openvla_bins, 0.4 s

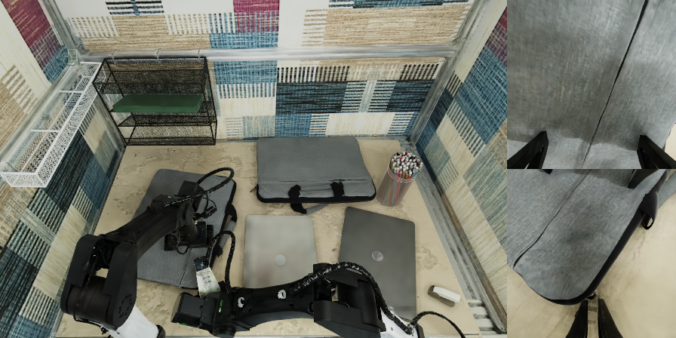R -122 330 835, -26 1 96, 92 -29 25, 10. L -179 222 902, 1 54 84, 100 -7 4, 87. Camera 876, -3 -64 -77

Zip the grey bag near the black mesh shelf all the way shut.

128 128 128 130 127 127 0 128 128 128 128 128 129 244
